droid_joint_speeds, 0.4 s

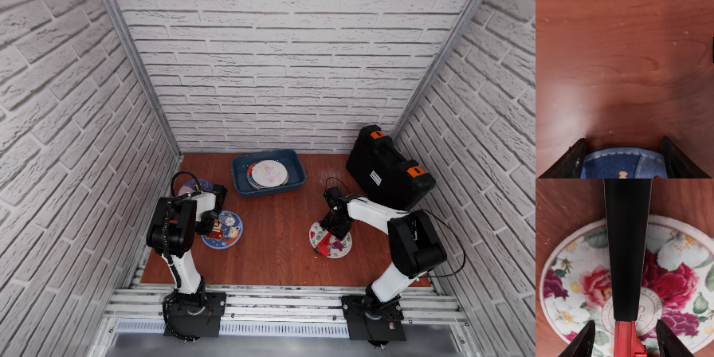R joints 20 97 56 -47 -1 59, 270 -206 29, 3 1 -100, -64 -77 -3, 55. L joints -7 105 57 -43 -29 -92, 299 352 14, 4 48 -87, 100 -8 0, 70. Camera -127 59 886, 63 1 -78, 2 -100 1

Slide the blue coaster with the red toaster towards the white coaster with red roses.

[-0.02, -0.22, 0.16, -0.35, 0.12, -0.19, 0.43, -0.35, 0.08, 0.13, -0.12, 0.02, -0.20, 0.26]
